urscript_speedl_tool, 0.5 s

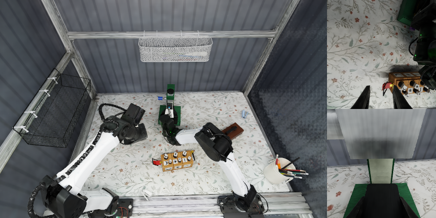R 34 773 625, 11 14 98, 99 1 -11, 48. L -119 671 382, 14 91 38, 95 -24 21, 31. Camera 880, -1 77 63, 100 1 0

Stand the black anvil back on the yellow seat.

speedl(in_tool([0.018, -0.007, -0.018, -0.03, 0.02, 0.05]), a=5) # right
rq_move(63) # right
speedl(in_tool([-0.035, 0.017, 0.027, -0.13, -0.02, 0.40]), a=5) # left
rq_move(140) # left
